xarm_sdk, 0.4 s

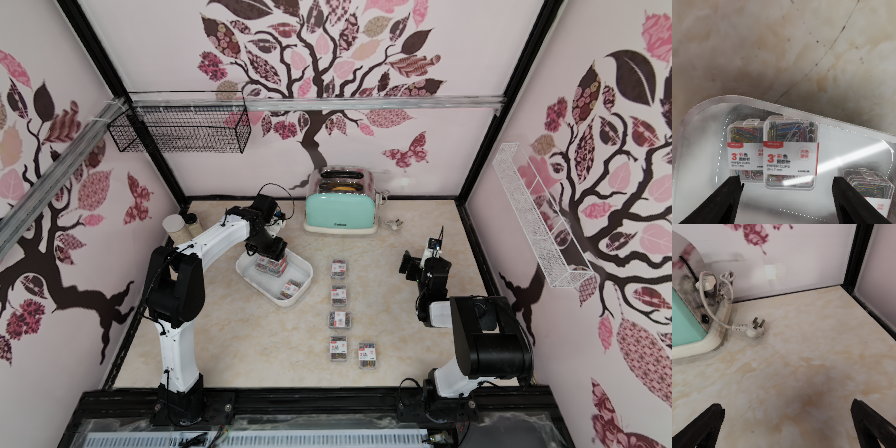R 391 -327 111, 93 -12 -35, -16 -98 -8, 93. L 424 151 92, 23 -9 -97, -39 -92 -1, 64. Camera -129 -60 899, 64 0 -77, -1 -100 -1
right.set_servo_cartesian([390.8, -327.5, 111.1, -166.5, -68.7, -22.0])
right.set_gripper_position(850)
left.set_servo_cartesian([424.4, 150.7, 92.2, -179.3, -14.4, -23.4])
left.set_gripper_position(581)

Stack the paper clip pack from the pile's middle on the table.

right.set_servo_cartesian([390.9, -327.5, 111.1, -166.5, -68.7, -22.0])
left.set_servo_cartesian([428.0, 145.7, 49.0, -179.5, -14.1, -24.6])
left.set_gripper_position(574)
